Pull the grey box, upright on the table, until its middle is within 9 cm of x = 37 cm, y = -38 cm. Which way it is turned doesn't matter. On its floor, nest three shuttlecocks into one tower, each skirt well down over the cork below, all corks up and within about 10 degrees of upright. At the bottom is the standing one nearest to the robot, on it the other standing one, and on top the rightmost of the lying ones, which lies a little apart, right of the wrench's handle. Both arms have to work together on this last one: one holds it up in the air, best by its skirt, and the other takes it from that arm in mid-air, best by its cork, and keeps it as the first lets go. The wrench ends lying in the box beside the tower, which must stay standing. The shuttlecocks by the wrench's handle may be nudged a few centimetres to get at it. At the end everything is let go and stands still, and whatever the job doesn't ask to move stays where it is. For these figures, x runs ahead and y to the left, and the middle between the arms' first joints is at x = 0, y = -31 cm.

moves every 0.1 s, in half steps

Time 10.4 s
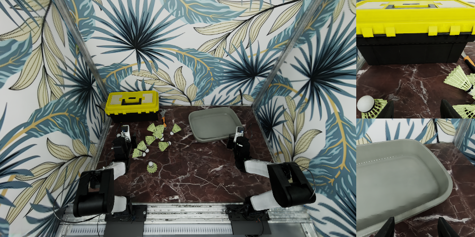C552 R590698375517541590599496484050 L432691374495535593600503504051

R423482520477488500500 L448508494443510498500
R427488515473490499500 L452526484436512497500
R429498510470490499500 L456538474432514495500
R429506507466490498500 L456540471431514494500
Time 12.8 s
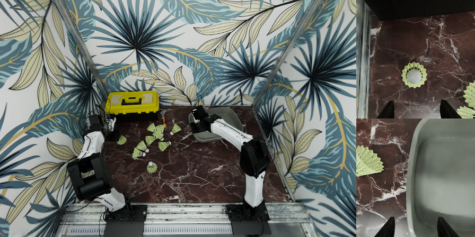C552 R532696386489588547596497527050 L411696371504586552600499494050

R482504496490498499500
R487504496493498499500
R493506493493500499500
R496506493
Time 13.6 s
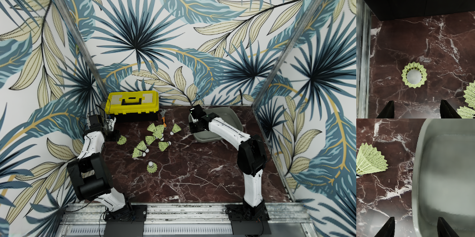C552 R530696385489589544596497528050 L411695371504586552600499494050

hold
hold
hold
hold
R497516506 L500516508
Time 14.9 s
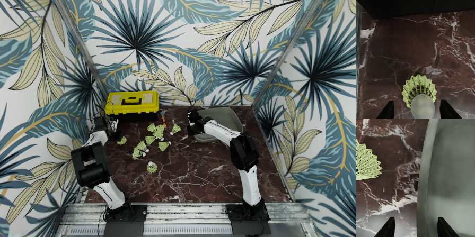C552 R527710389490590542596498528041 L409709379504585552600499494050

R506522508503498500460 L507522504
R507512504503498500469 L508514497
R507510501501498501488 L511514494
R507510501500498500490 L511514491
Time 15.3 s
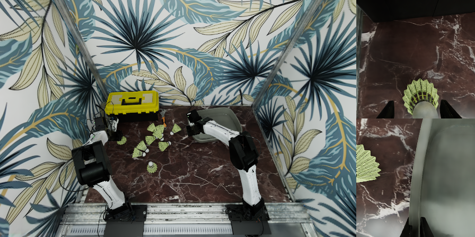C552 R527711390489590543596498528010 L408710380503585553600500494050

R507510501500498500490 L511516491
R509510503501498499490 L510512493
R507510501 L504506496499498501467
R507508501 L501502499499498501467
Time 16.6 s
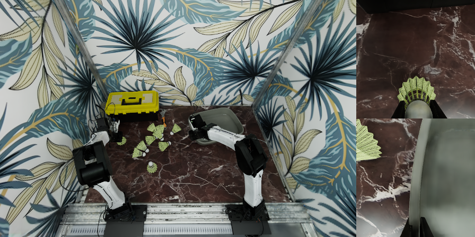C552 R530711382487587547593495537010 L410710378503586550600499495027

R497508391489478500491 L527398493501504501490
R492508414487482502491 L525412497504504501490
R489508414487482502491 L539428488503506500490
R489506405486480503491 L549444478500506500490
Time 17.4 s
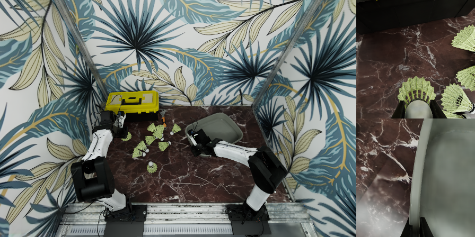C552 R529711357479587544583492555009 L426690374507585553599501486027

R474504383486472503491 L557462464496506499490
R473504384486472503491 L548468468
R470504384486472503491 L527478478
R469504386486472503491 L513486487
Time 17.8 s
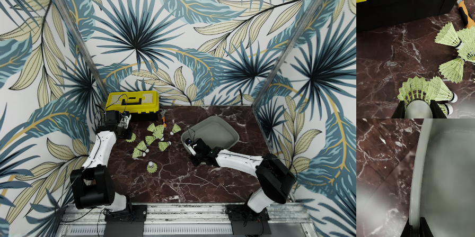C552 R525711343473587541575492566009 L434687370509586551599500483027

R467504387484472502491 L501488493
R467502387484474502491 L500486497
R470502396484476502491 L500484497
R474502403484478502491 L501484499
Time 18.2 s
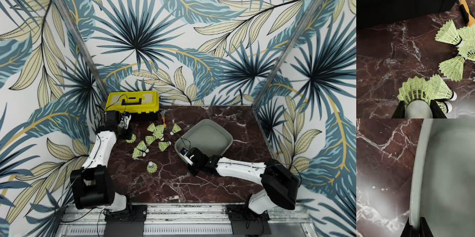C552 R520711329468587537565492576009 L434687369508586550599500484027

R485502430484486502491 L500484500
R495502451484494502491 L500486503
R501502465484498502540 L500488506
R502502466484498502540 L500490506
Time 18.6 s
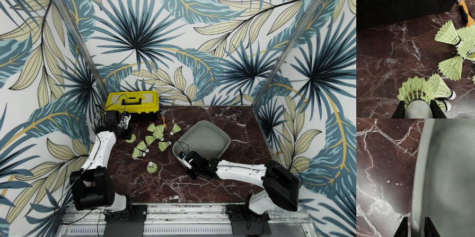C552 R518712325466588533562494579034 L434686369508586550599500484027

R504500470489498500529 L500494506
R501494482494500500500 L500498503
R501490490
R501490499
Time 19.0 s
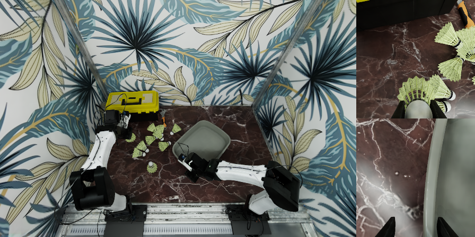C552 R519713321466590529561498579049 L434685369508586551599500484027

R500490503
R501470501
R506448497
R486424500503498503500
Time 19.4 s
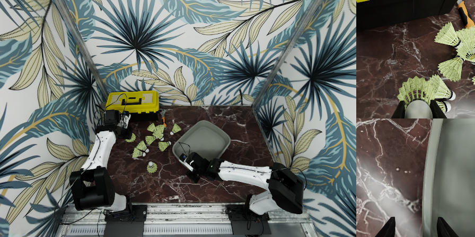C552 R520711320467590528561498579049 L434685369508586551599500484027

R463410503504496504500
R441426509503494503500
R435450510503494500500
R432474512500494497500
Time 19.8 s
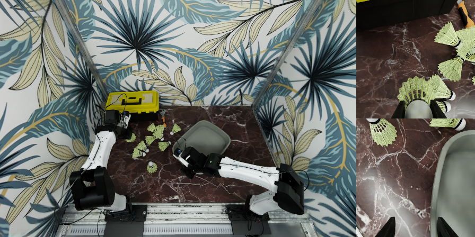C552 R510695321460587529558499581049 L434685369508586551599500484027

R431488514500494494500
R427490515501494496500
R420486517503494500500
R417490517504494501500
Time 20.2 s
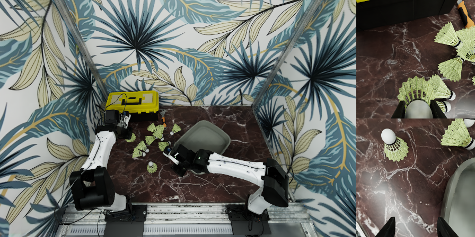C552 R498692322459587527555500584049 L434685369508586551599500484027

R417496520504494501500
R414502520504494501500
R417508520506494500500
R441510515504494499500
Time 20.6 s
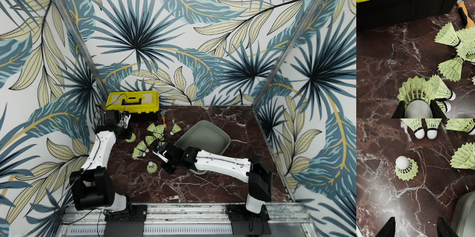C552 R485691324457586527552500585049 L434685369508586551599500484027

R449512515504496499500
R455512515504496499500
R449510515506496500500
R454514513504494499500
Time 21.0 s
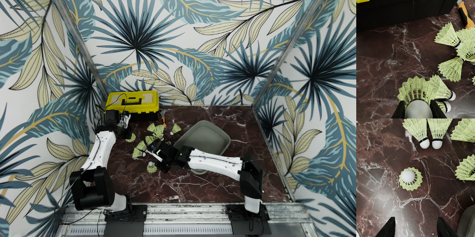C552 R479692325456586526551500586049 L434685369508586551599500484027

R468514510504496499500
R473514510
R475512509504496499500
R470512510504496499500
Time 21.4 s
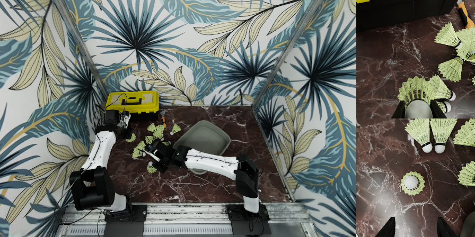C552 R476692326455585526550500586049 L434685369508586551599500484027

R469512512504496499500
R470514510504496499500
R472516509504496499500
R478514509504496499500
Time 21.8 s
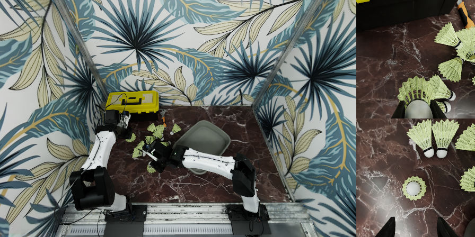C552 R473692326455585526550500587049 L434685369508586551599500484027

R482514507504496496500
R485512507503496497500
R487512507504496499500
R489514506504496499500
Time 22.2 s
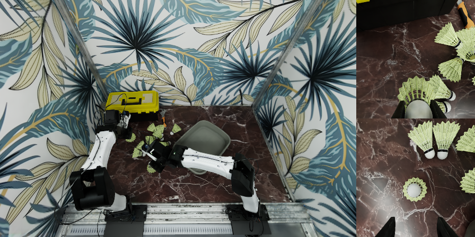C552 R472692326455585526550500587049 L434685369508586551599500484027

R489516506503496497500
R490514507
R492508506
R494498506
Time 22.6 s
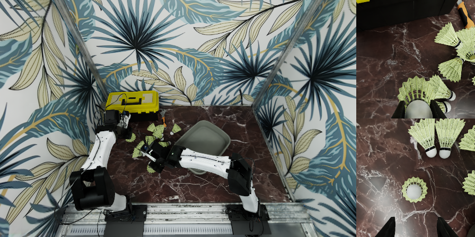C552 R472695327456586525548499588049 L434685369508586551599500484027

R496492504
R496492504
R497496503
R497496503
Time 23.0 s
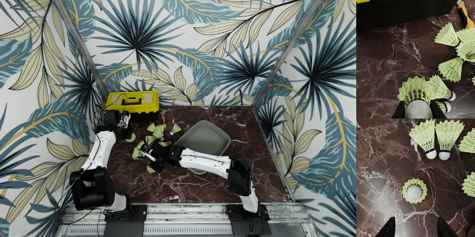C552 R471694327455586526548498588049 L434685369508586551599500484027

R500498503
hold
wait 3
R490516504
R479530507
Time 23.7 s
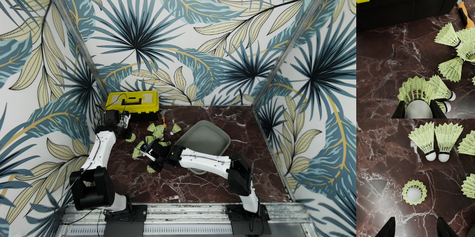C552 R470694327455585526548498588049 L434685369508586551599500484027

R472546509
R469554509
R473552510
R472544512
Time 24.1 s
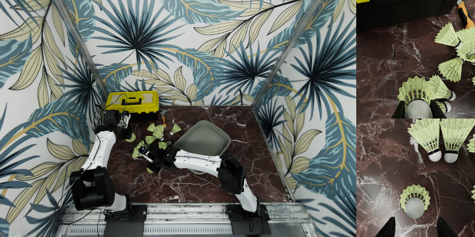C552 R467704329457586526548498588049 L434685369508586551599500484027

R473538510
R475534512
R483522509
R487510507
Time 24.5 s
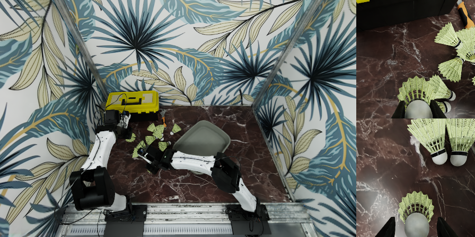C552 R464709330456586526548498588049 L434685369508586551599500484027

R493500504
R493498504
R496500504501500501467
R497500503501500501467
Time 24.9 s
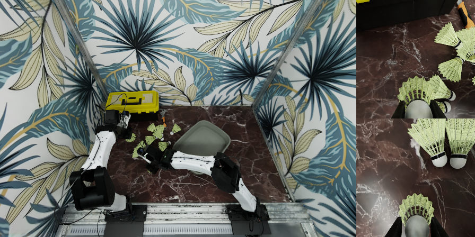C552 R463708330455585526548498588029 L434685369508586551599500484027

R499502501500500500483
R500504500500500500493
R501504501500500500493
R501504501500500500493
R503476500
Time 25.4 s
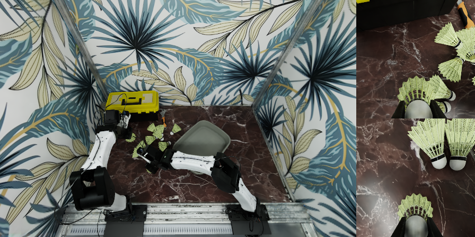C552 R463708330454585527548498588024 L434685369508586551599500484027

R506450500
R524428495
R545416491
R576424482
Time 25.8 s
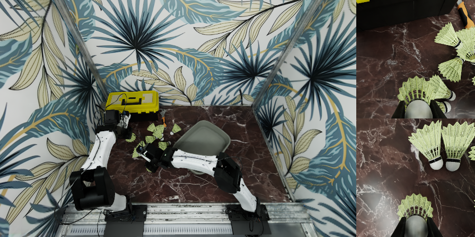C552 R465702330455585527548498588024 L434685369508586551599500484027

R593426479
R602438479
R599448481
R594456480
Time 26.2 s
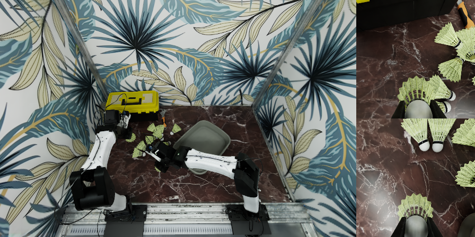C552 R479695327456586528549497587024 L434685369508586551599500484027

R593458479
R592458480
R592458483
R595464489
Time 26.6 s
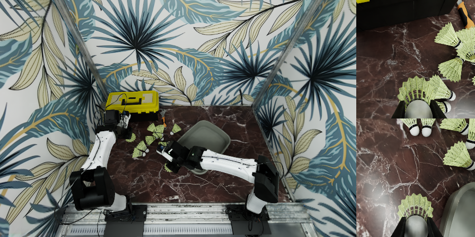C552 R493690326456585528549496587024 L434685369508586551599500484027

R596470493
R598480497
R596486498
R595492503496494499490
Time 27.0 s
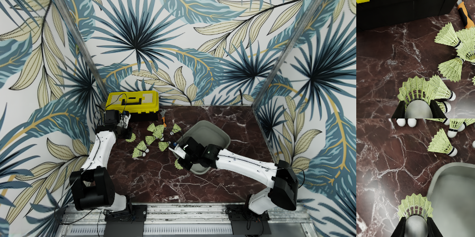C552 R508687329456585530551496586024 L434685369508586551599500484027

R593496504496494499490
R592498506496492499490
R588502501494492500490
R564500492496490501490
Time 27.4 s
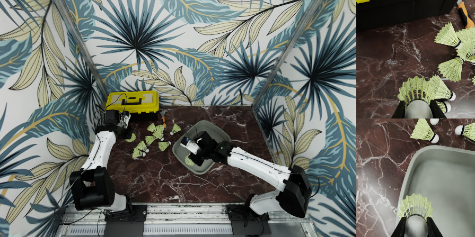C552 R521687334457585531552496585024 L434685369508586551599500484027

R554500488496490501490
R546500487496490501490
R545502485494490503490
R544500487494492503490
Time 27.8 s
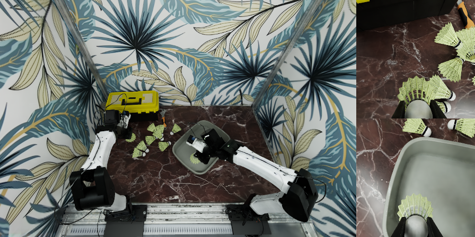C552 R528687336456585530551496586024 L434685369508586551599500484027

R531500483494492503490
R525500480496492501490
R524500478496494501490
R525500480493494502490
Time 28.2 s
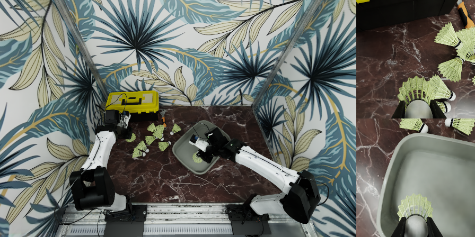C552 R531687337456585530550495586024 L434685369508586551599500484027

R525500480494496503490
R524500481494496503490
R522500480494494503490
R518498479494494503490
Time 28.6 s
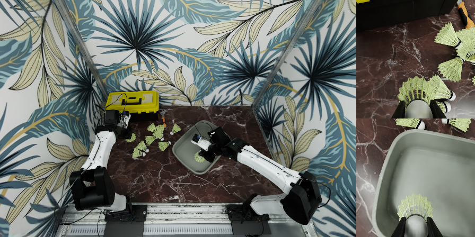C552 R534687339456585530550496586024 L434685369508586551599500484027

R512498476494494503490
R507498473494496503490
R507498473494496503490
R507498473494496503490
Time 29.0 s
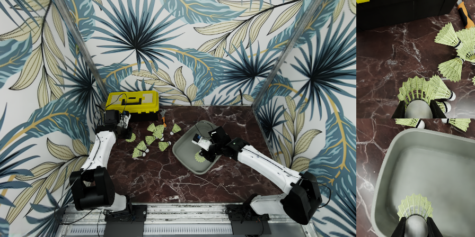C552 R535687338456585529549496587024 L434685369508586551599500484027

R508498474494496503490
R505498480494496503490
R503500486
R501504493
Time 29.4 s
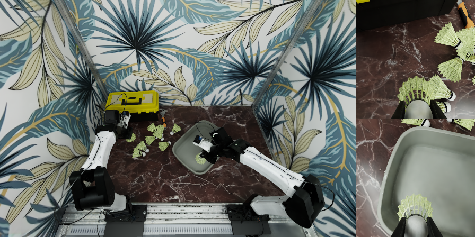C552 R535687336454585527548498588024 L434685369508586551599500484027

R503504497
hold
hold
hold
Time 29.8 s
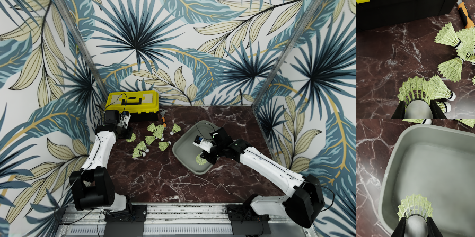C552 R536687335454585526548499588024 L434685369508586551599500484027

hold
R492508520 L515500493500504500490
R482516538 L531498488
R479540544 L555498478500508500490
R477554544 L567498468500508500490
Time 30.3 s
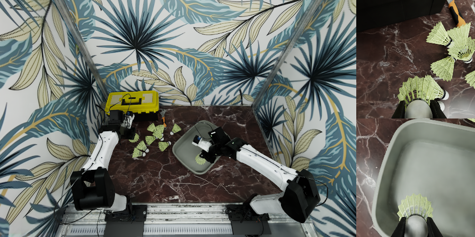C552 R535692338456586524548500588024 L440685368511586550598500479027

R479560533507500504490 L572494461501506501490
R485570521507500504490 L569492461501502501490
R488566516 L564496462501500501490
R486552520506500503490 L562500462499500501490
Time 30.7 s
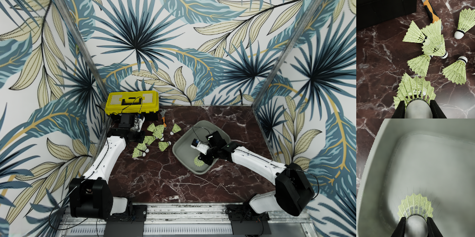C552 R535703339456587524548500588024 L455684363516585550596500471027

R483538523507500504490 L560502461499500501490
R485534521507500504490 L560500461499500501490
R489526517 L560500461499500501490
R490516513 L559500462499498504490
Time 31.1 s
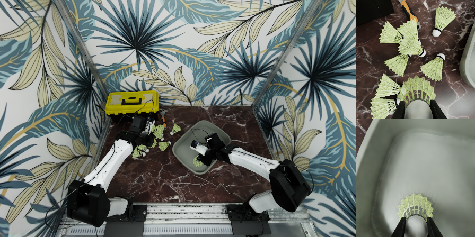C552 R534707340455586526548499588024 L468683359520585549594499465026

R490508513503500503526 L557502461497498503490
R493506510501500501526 L556504460497498503490
R494508509500500500517 L552502461499498504490
R496508507 L553502462499498504490
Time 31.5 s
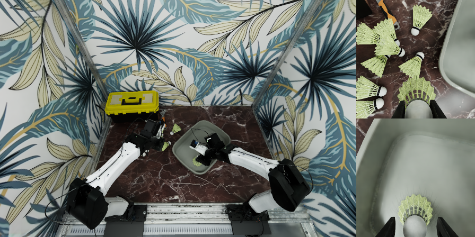C552 R533707341455585526548499588049 L482683353522585548591499459026

R503484503 L553500465499498504490
R510454498 L553500468499496504490
R527430498507500504500 L555498472499496504490
R540412499514498508500 L558498475501496504490
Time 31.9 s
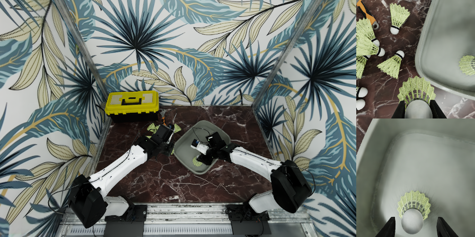C552 R536703341455585527549498587049 L494683346525585546589499454026

R557420502521496512500 L559498476501498504490
R568444502524494515500 L558498478501498504490
R575470497524492515500 L558496481501498504490
R573480496526488517500 L558496481501498504490
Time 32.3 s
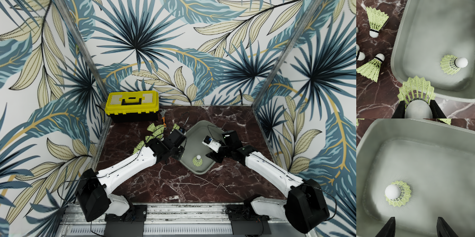C552 R549695343449577538551492586049 L507682341528585545586498449026

R565472502531486519500 L559498479500498506490
R560462508536484523500 L559498479502498507490
R543462505533484521500 L555500481502498507490
R525468502527482515500 L544500484502498507490
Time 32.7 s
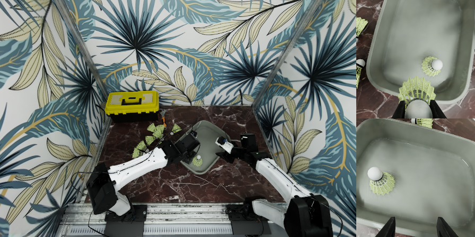C552 R562692345443567548552485584049 L520682336530585543584498445026

R510474498521482512500 L531502488503496506490
R500480494514486508500 L511502497503494506490
R496486493510490507500 L507502498503494506490
R491488492507492504500 L509500503503494506490
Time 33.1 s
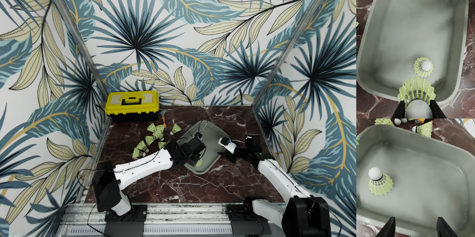C552 R563690345438562548548481586049 L525682334530585543583498444026

R493490493504496504500 L513500501503494506490
R497492494 L510502498502496507490
R497492494 L503504500502496507490
R499494496 L501504501502496507490
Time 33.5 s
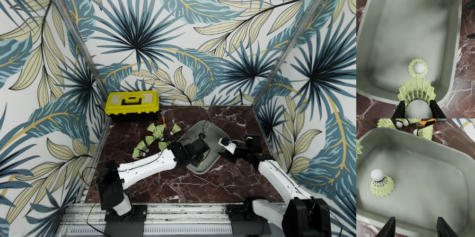C552 R562690345437560549547480586049 L529682333531585542582498443026

R497498497 L501502501503496506490
L506502500503496506490
L501502501504494507490
L496502504504494507490
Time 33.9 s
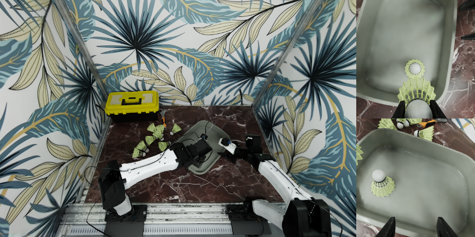C552 R562689344436560549547480586049 L531681332532585542582498442026

L490504507503494508490
L487504507502494507490
L487504507502494507490
L487504507503494506490
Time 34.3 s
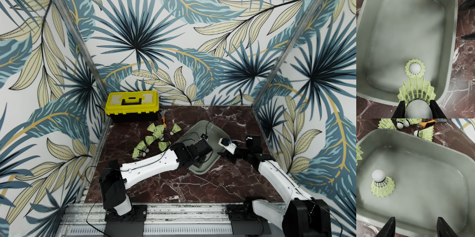C552 R562689344436560549547480586049 L531682332530585542582499443026

L490504507503494506490
L492502506
L496502504
hold
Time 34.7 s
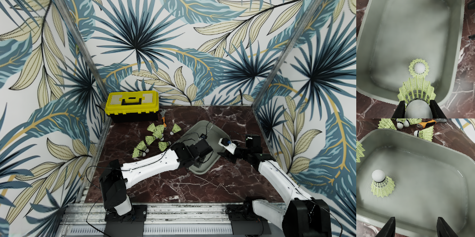C552 R562689344436560549547480586049 L529682333528586544583502445026

hold
hold
hold
L516502515
L533504532
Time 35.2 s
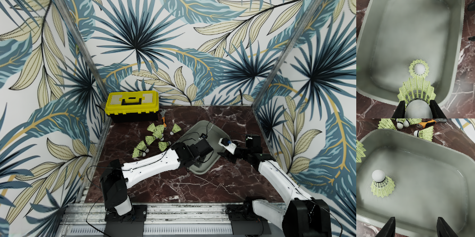C552 R562689344436560549547480586049 L531682334528585544583502445026

L547510549
L552514556
L535528545
L522540529
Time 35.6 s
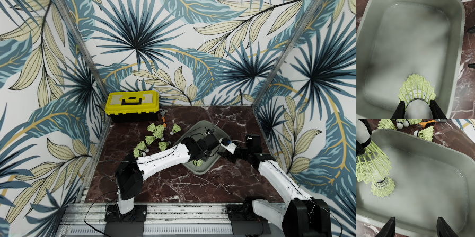C552 R562689344436560549547480586049 L538685342526585545584502446026

L507552510
L506562503497506497490
L500572500496506499490
L503572500
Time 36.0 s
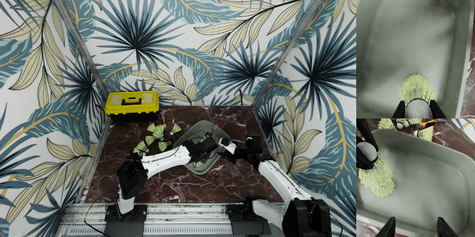C552 R562689344436560549547480586049 L538693342526586544584503446026

L504564501
L506560503
L506552503
L506548503
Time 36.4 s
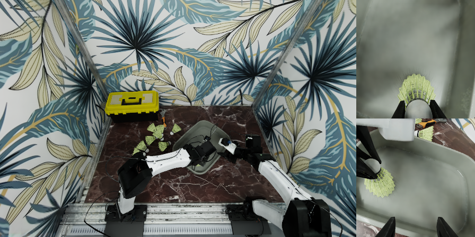C552 R562689344436560549547480586049 L538701342526586544584503445026

L503534503
L501524501
L501516501500504497524
L500514500499504499524
